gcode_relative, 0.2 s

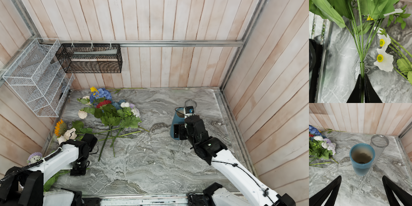R 304 -205 211, 80 9 -59, 11 -99 0, 93. L 158 336 43, -4 42 -91, 99 14 2, 6. Camera -117 -42 901, 63 -2 -77, -3 -100 0

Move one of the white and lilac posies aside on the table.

T2 G91 G1 X-0.1 Y-0.3 Z-5.4 A0.1 B0.0 C-0.2 S0.0
